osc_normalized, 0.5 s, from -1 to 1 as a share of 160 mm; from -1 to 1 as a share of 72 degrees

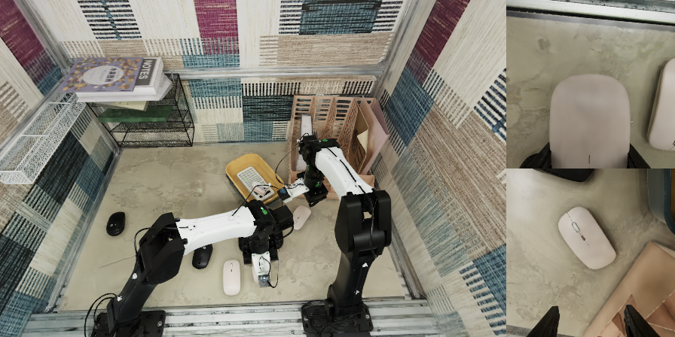R 348 -260 137, 0 0 -100, 95 30 0, 54. L 158 -85 63, -17 -2 -98, -10 100 -1, 55. Camera -115 -65 875, 63 -1 -78, -3 -100 -1

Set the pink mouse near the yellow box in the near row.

[0.000, 0.000, 0.000, 0.000, 0.000, 0.000, -0.17, -0.025, -0.025, -0.242, 0.006, 0.007, -0.016, 0.69]
